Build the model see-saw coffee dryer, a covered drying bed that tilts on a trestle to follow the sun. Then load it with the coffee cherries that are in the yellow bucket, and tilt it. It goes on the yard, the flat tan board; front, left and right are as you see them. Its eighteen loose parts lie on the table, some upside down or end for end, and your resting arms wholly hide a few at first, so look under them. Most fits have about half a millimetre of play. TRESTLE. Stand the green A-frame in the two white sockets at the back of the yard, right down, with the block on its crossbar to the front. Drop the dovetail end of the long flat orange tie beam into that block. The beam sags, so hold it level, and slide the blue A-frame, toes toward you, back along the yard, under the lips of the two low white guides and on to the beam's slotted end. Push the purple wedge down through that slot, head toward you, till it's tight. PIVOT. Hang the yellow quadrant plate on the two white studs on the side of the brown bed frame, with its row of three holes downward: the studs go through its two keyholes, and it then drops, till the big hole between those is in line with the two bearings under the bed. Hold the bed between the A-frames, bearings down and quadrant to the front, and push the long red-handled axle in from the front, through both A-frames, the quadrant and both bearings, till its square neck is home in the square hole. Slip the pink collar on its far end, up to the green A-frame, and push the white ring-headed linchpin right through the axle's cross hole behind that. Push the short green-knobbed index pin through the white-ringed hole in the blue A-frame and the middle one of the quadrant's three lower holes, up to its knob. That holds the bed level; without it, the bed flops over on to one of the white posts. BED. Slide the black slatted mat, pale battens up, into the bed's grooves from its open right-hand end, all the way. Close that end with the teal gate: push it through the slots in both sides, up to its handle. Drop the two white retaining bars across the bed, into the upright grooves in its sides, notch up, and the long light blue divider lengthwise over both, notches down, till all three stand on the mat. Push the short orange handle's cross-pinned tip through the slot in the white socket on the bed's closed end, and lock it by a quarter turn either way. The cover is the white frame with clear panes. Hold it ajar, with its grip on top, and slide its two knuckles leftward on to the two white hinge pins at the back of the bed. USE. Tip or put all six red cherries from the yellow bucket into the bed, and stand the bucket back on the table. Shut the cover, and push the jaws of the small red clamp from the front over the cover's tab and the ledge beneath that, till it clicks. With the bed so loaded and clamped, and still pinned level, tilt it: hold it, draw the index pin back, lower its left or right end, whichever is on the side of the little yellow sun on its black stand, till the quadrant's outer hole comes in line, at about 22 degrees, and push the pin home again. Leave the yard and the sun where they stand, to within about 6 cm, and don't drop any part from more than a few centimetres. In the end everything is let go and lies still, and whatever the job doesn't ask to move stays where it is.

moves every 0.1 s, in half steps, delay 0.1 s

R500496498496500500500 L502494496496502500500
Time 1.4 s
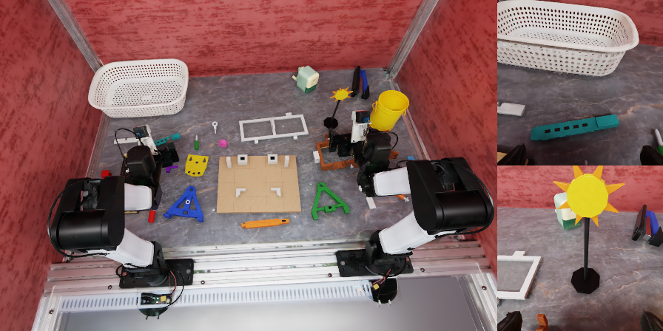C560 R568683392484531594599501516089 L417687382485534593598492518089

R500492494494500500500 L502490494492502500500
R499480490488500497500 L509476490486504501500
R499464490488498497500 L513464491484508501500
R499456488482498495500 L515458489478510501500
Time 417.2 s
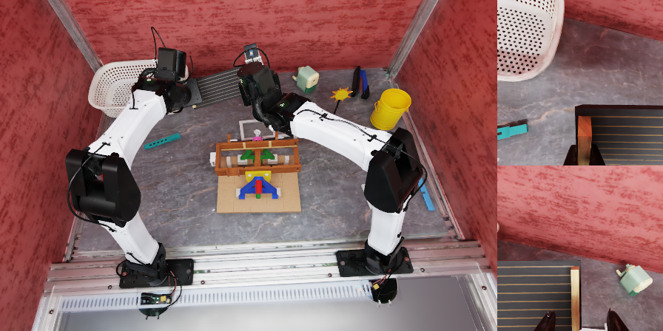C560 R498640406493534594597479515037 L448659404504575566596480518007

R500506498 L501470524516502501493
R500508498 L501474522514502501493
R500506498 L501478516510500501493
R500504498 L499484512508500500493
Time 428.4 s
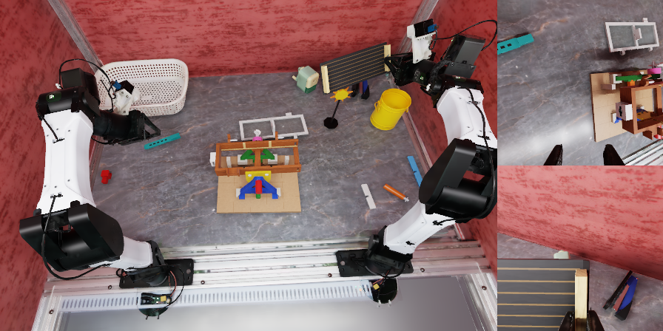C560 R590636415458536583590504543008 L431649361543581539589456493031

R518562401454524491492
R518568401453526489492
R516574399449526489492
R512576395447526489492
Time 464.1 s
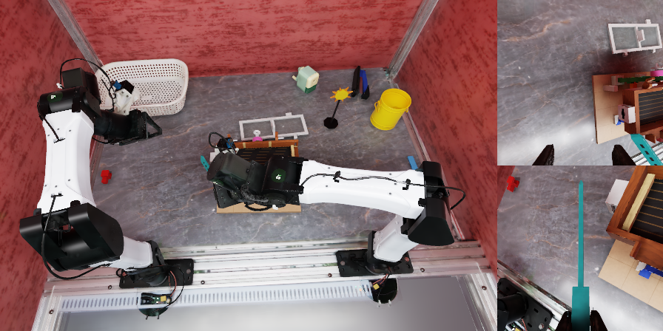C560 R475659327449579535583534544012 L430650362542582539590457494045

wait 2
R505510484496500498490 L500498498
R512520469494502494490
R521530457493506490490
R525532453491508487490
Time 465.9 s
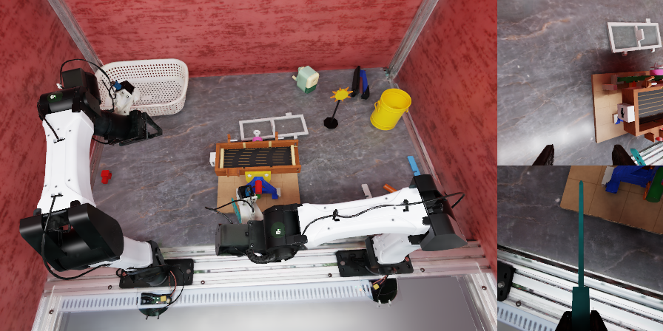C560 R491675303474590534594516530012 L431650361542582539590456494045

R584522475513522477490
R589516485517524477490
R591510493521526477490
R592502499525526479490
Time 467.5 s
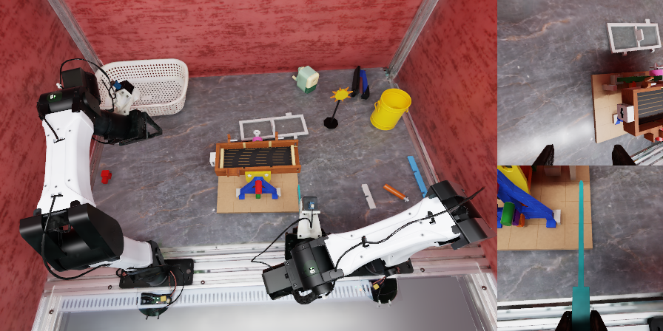C560 R526675307501575566600498500012 L431650362542582539590456494045

R508494535509496488490
R508494531507496488490
R509496525507496488490
R511496525507496488490
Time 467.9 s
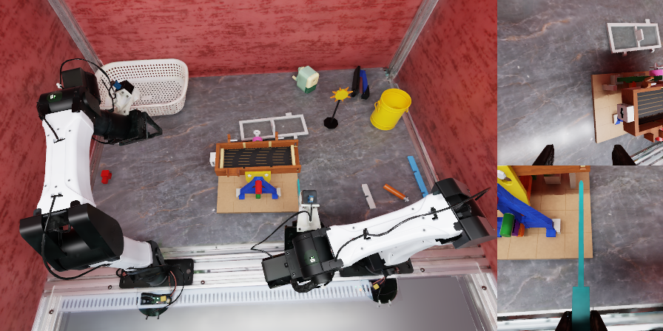C560 R526674311501574567600498500012 L431650362542582539590456494045

R510498527507496488490
R510496529507498488490
R511496523507498490490
R509496517507496490490
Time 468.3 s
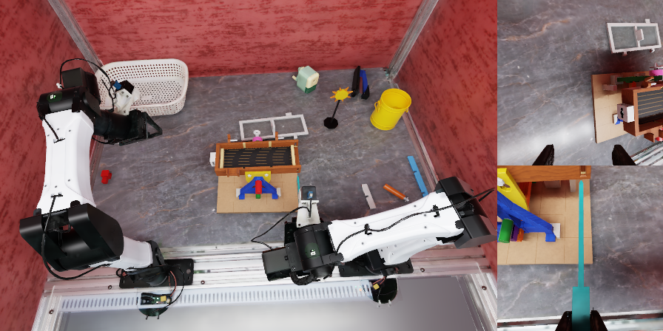C560 R526675314501574567600498500012 L431650362542582539590456494045

R509496513507496490490
R511496511507498488490
R511498511505498488490
R511498511505498488490
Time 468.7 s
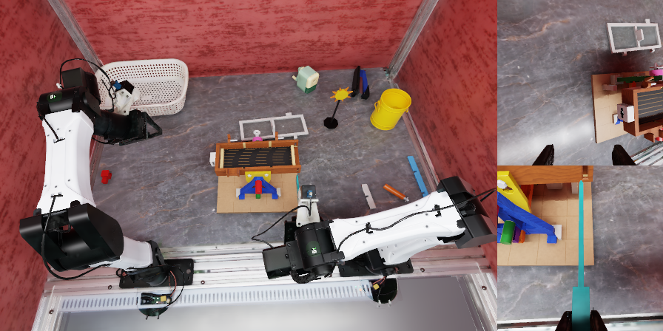C560 R526674314500574567600498501012 L431650362542582539590456494045

R511498511505500488490
R512498507505500490490
R508500504502500492490
R504502502
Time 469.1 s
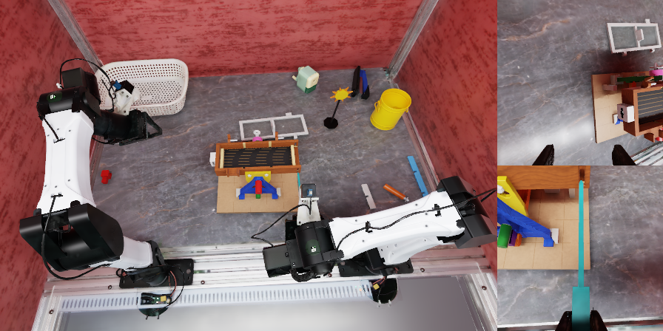C560 R527674315502573569600495502012 L431650362542582539590456494045

hold
hold
hold
hold
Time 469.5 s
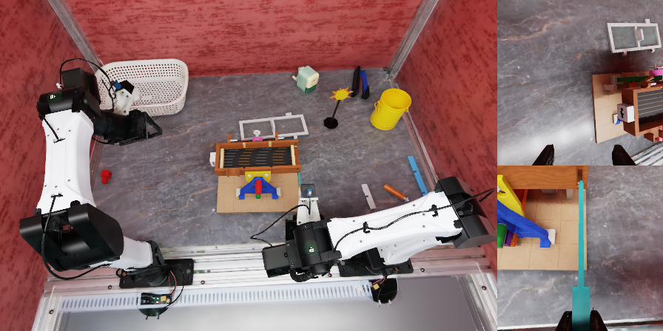C560 R527674315504572569600493502012 L431650362542582539590456494045

hold
R498498502
R498498504502500502490
R498496506
R496496508
R496496506
R496496504
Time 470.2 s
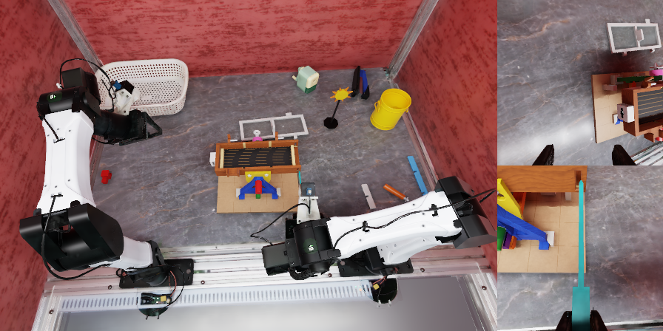C560 R528674316505572569600492501012 L431650362542582539590456494045

R494498502
R494498500
R494498500
R494498500
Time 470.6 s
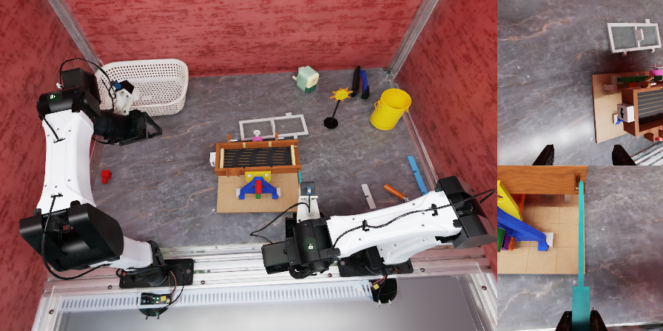C560 R528674317505572570600492501012 L431650362542582539590456494045

R494498500
R496498500
hold
hold
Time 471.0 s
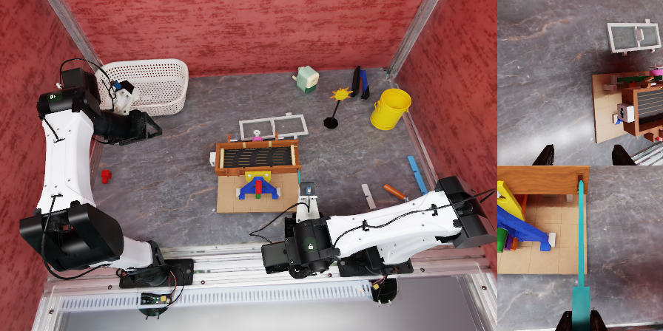C560 R527674317504572570600493501012 L431650362542582539590456494045

hold
hold
hold
hold
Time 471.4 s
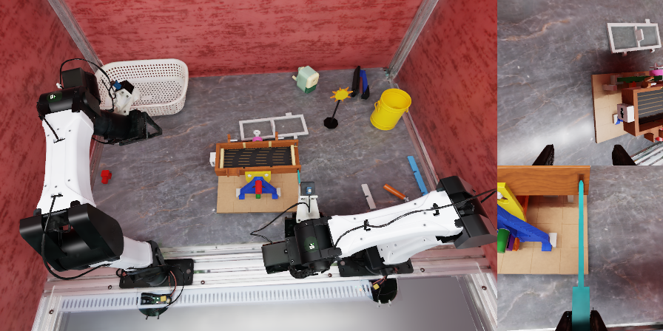C560 R527674317503572570600494501012 L431650362542582539590456494045

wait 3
R502498498
R500498498
R500498500
hold
hold
R500498502
R502498506
R501498510
R499498512
R499500514502500502490
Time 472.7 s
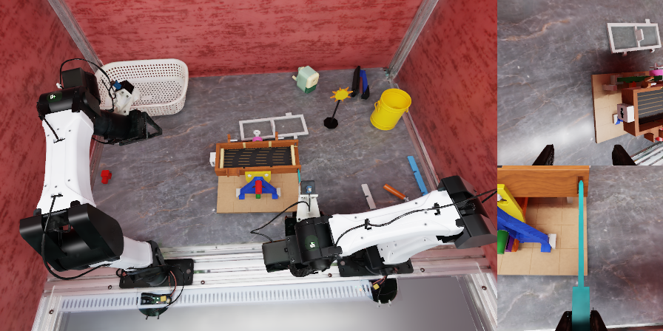C560 R527673317504572570600493501012 L431650362542582539590456494045

R497502516
R499504518
R499504520
R499504516
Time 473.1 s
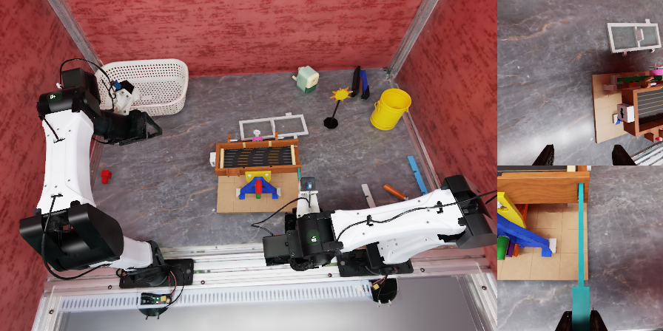C560 R527673320503572570600494501012 L431650362542582539590456494045

R499502516
R499502518
R499502514
R499502516
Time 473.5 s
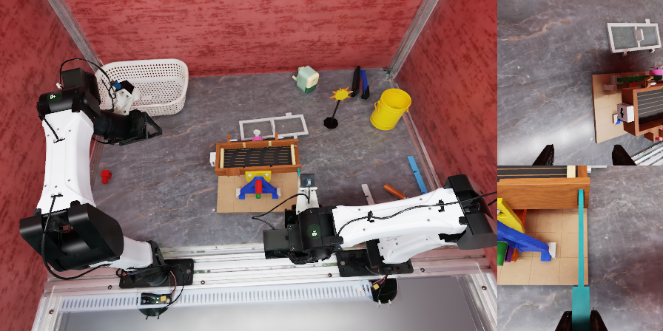C560 R527673322503572570600494501012 L431650362542582539590456494045

R499502518
R499502516
R499502516
R499502516
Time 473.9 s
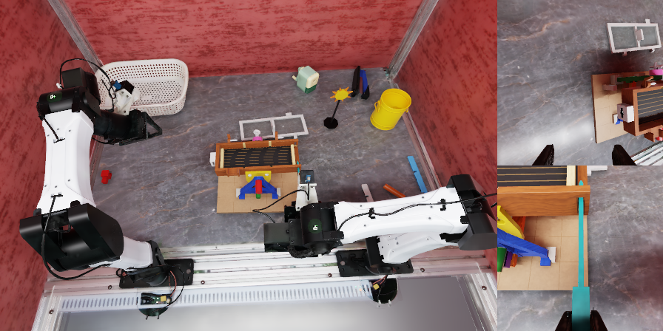C560 R527673324503572570600494501012 L431650362542582539590456494045

R497502514
R497502516
R497502518
R497502516
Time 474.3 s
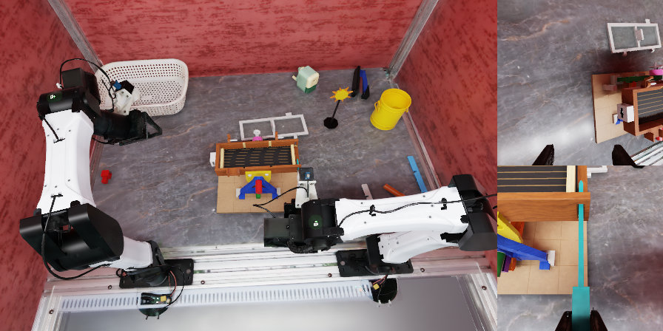C560 R527673325504572570600493502012 L431650362542582539590456494045

R497502516
R497502518
R495502514
R495502516
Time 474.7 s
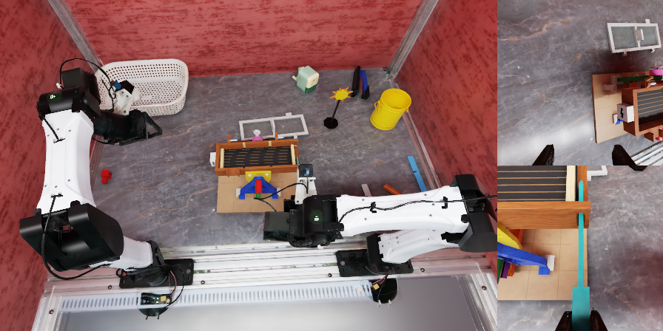C560 R527673328504572570600493501012 L431650362542582539590456494045

R495502516
R495502514
R495502516
R495500518
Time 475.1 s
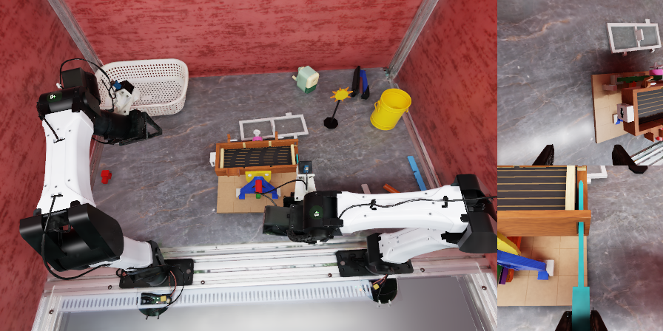C560 R527673330504571570600493501012 L431650362542582539590456494045

R495500516
R495500516
R495502516
R495502514502500506490
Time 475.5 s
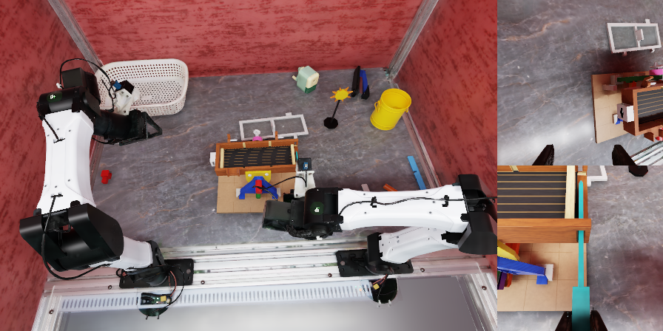C560 R527673332504571570600492502012 L431650362542582539590456494045

R495500516502500506490
R495500518
R495500516
R495500516
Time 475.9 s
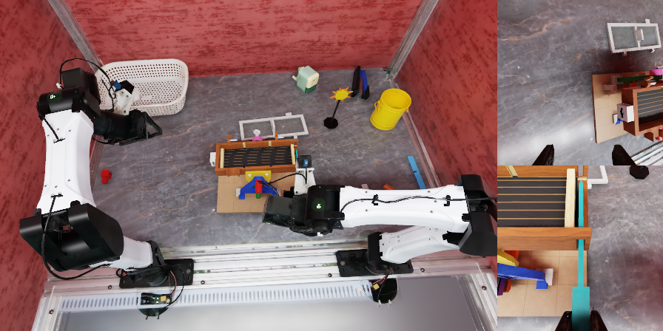C560 R527673334504571570600493502012 L431650362542582539590456494045

R495500518
R497500516
R497502516
R497500518
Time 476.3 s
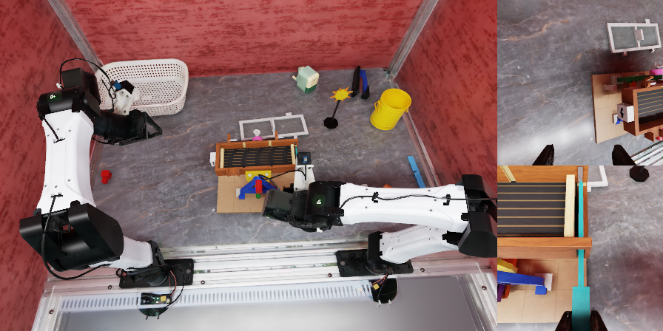C560 R527673336504571570600492502012 L431650362542582539590456494045

R497500516
R497500516
R497500518
R497500516
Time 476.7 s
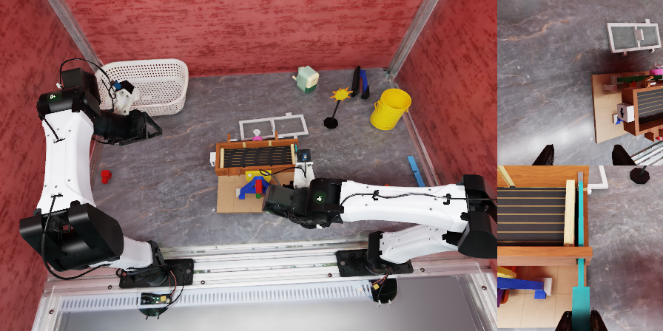C560 R527673338504571570600492502012 L431650362542582539590456494045

R497500518
R497500518
R497500516
R497500516
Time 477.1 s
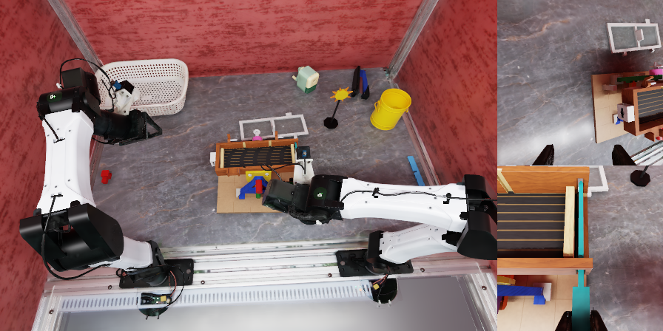C560 R527673340504571570600492502012 L431650362542582539590456494045

R497500518
R497500516
R497500512
R498500508
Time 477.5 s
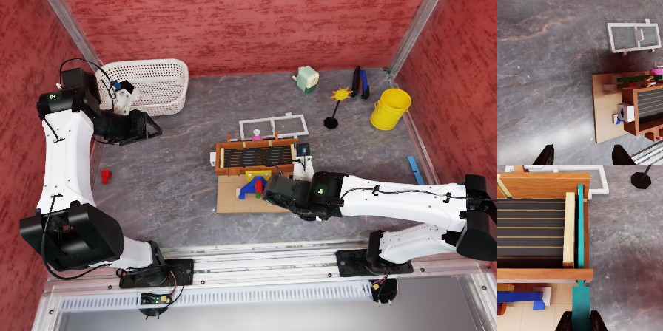C560 R527673342504571570600492503012 L431650362542582539590456494045

R498500508
R498500506
hold
hold
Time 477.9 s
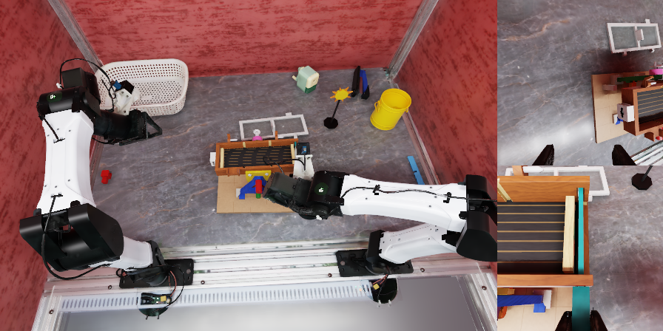C560 R527673343503571570600493502012 L431650362542582539590456494045

hold
hold
R498500500500500500525 L492502506494494500500
R500498500500500500525 L483502511488486499500
R500498500500500500520 L469518520476472499500
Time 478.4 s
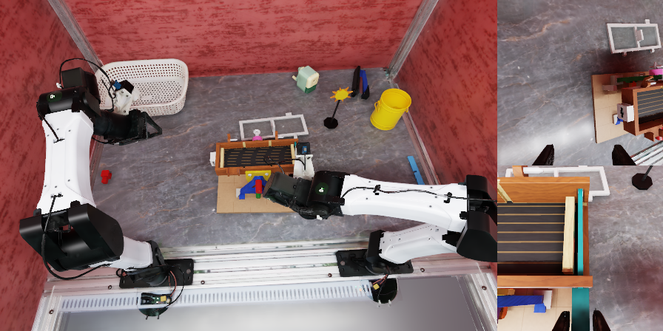C560 R527673343503571570600493502025 L430649362542581540590457494045

L454540527462460498500
R497494490 L438568530448446501500
R497488484 L428582532440436502500
R497482480 L420586531440428506500
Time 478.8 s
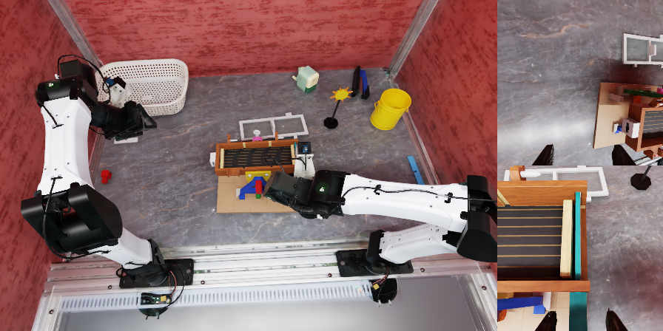C560 R527673343504571570600494502035 L425652368536586535589456515045

R495474476 L416588531439424510500
R495468478 L414590529443420515500
R497468478 L414590527445418517500
R501468476 L416590525449418519500
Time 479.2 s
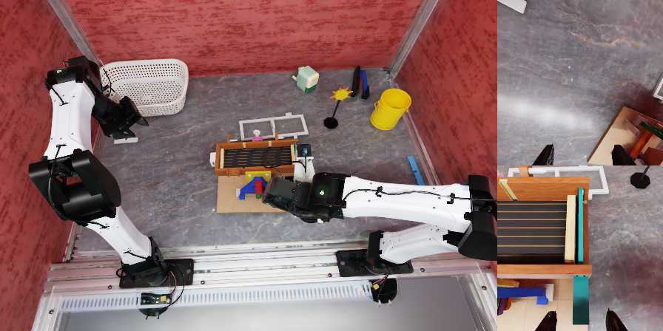C560 R527671340503571570600493502035 L413664375524594523578468554045

R502466472 L418586525453418521500
R515464477497498490500 L422584525458420526500
R529462484491496481500 L428582524462422526500
R548468495484494473500 L434582524468422528500
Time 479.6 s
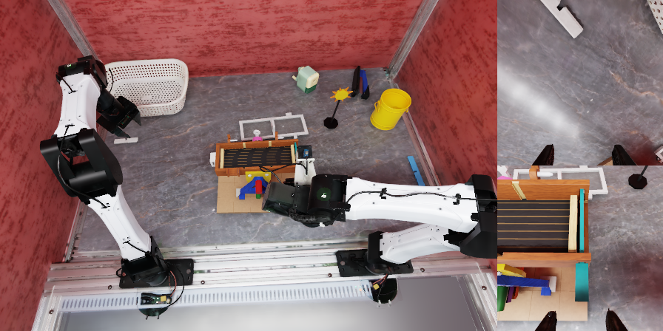C560 R527667336503571570600493503035 L403675383510599512554484583045

R560476500474490466500 L440582529472424528500
R564486502466488466500 L448580531478424529500
R560494500462486468500 L452578539484426529500
R550498495457484473500 L466576536488434527500
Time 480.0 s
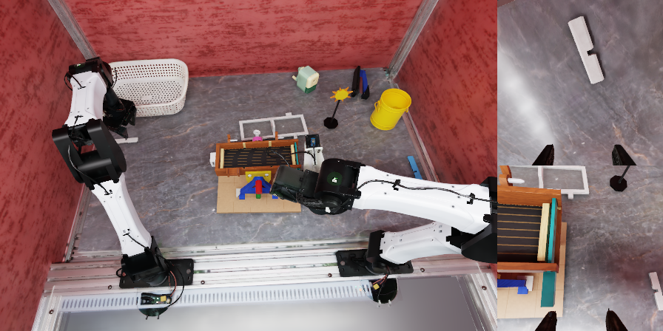C560 R535662339512576564598481503035 L394685391497600505522496597045

R545500493455482477500 L474572535492442526500
R539498492453482485500 L481568521495454520500
R537496492450482491500 L483564513495466516500
R532494494450482501500 L486550501493478514500
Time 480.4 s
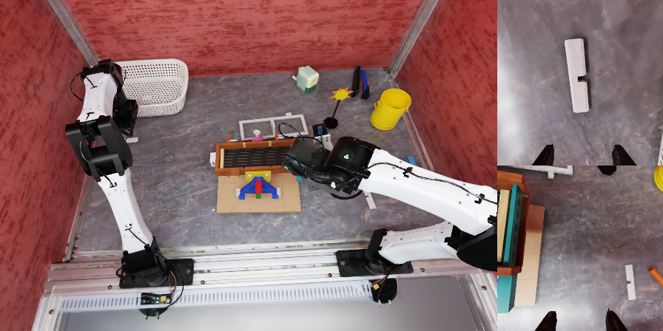C560 R544661342519584550596473509035 L391692398488599504498496600045

R526494494449482507500 L488542493489486509500
R518494495453482515500 L493540486486492507500
R508492496455480521500 L495540482484494507500
R502490500460480528500 L495538482486496507500
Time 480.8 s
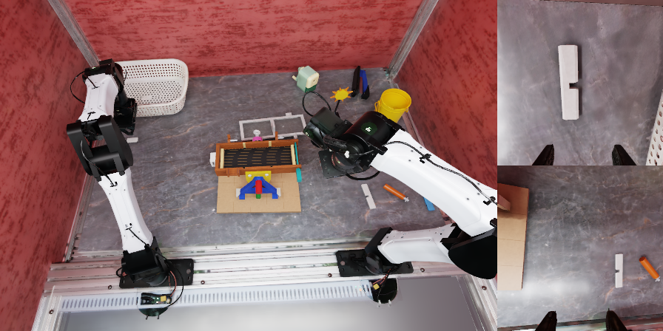C560 R552659344516593534597478513035 L390694400486599506491493599045

R498488506464482532500 L497534482486496507500
R493484512470482536500 L499532484488498505500
R491478517475484543500 L501526486488498503500
R488474525481484547500 L501516488492500502500
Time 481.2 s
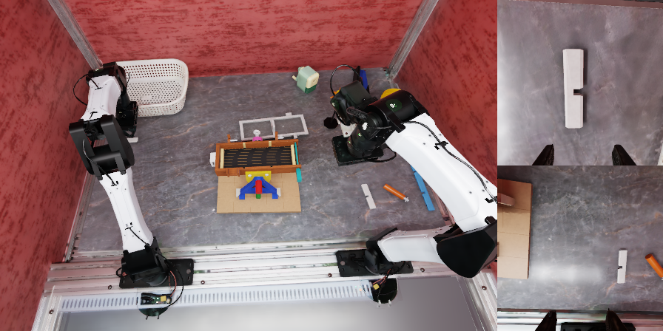C560 R556657348504598522599493515035 L390697399483599502490496599045

R490470531487486549500 L500504492
R492466542495486552500 L500494494
R495462548501486552500 L500492496
R503458556511488553500 L500494496
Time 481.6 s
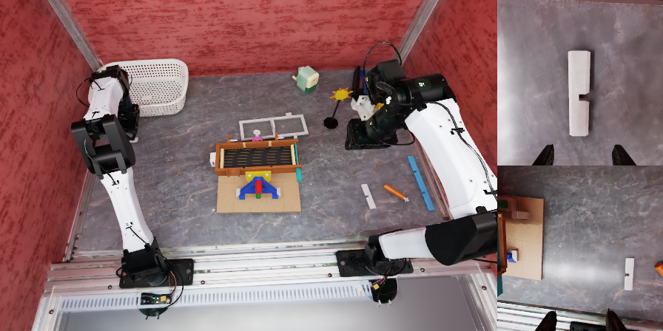C560 R561652355486597519599512512035 L389699398482598499490499599045

R506456562517488553500 L500494496
R512466567523490551500 L500494498
R516472571527490548500 L500492500
R505492558526488540500 L500490502
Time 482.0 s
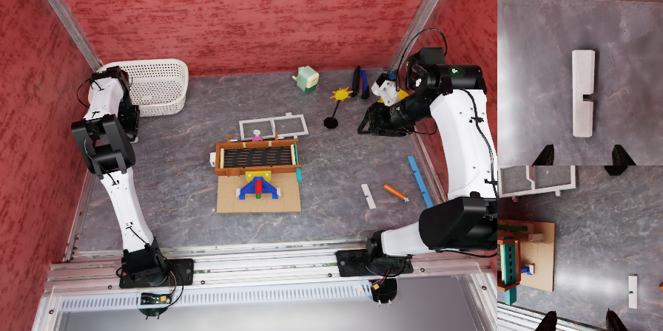C560 R569648364469591527595530509035 L390700397483598498490500599045

R491508544520486531500 L500490502
R476512527515484523500 L500490504
R473504518509486519500 L500490504
R473492516509488515500 L500490504
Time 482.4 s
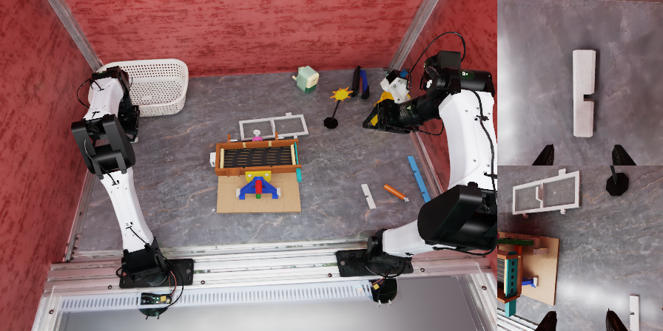C560 R573650368461586533592538511035 L390700397483598498490501599045

R475492513507490514500 L500490504
R477492509505490514500 L502490504
R478494507503490514500 L502490504
R480496505503492512500 L500492504
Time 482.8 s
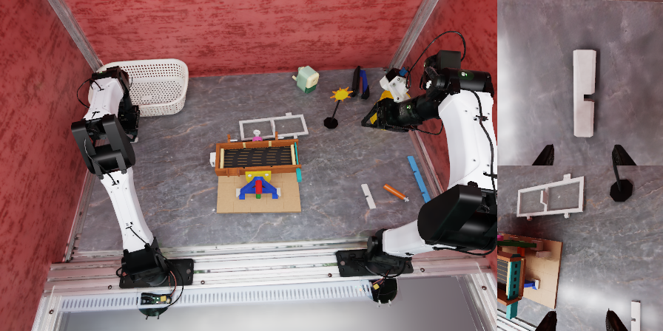C560 R571649370458584534591539515035 L390700397483598498490501599045

R486498505502494508500 L500492504
R490498503500498506500 L500494504
R496502502 L500496502
hold
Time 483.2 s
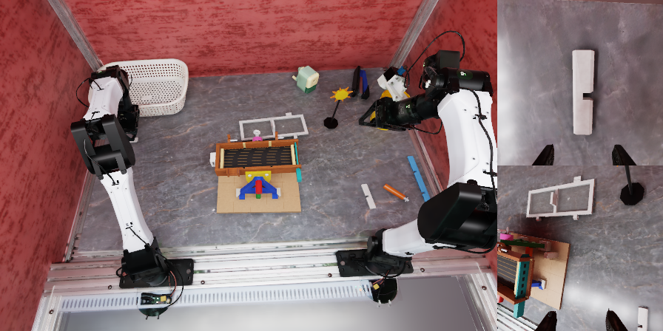C560 R570648370453582534589543518035 L390699397483598498490500599045

hold
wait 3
L498516500
L494528500
L494532500
